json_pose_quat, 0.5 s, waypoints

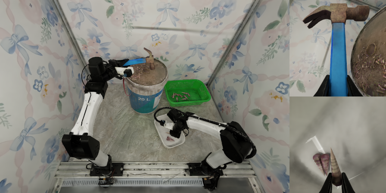R 215 -129 48, 4 12 -99, 91 -42 -1, 15. L 449 171 479, 72 -69 -2, -20 -19 -96, 25. Camera -119 78 884, 63 -1 -78, 0 -100 1
{"right": {"position": [0.215, -0.129, 0.048], "rotation": [0.038, -0.842, -0.537, -0.047], "gripper": 0.015}, "left": {"position": [0.449, 0.171, 0.479], "rotation": [0.183, -0.369, 0.609, -0.677], "gripper": 0.025}}

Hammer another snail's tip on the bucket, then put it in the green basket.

{"right": {"position": [0.215, -0.128, 0.059], "rotation": [0.037, -0.842, -0.537, -0.048], "gripper": 0.000}, "left": {"position": [0.448, 0.171, 0.479], "rotation": [0.182, -0.368, 0.611, -0.677], "gripper": 0.000}}
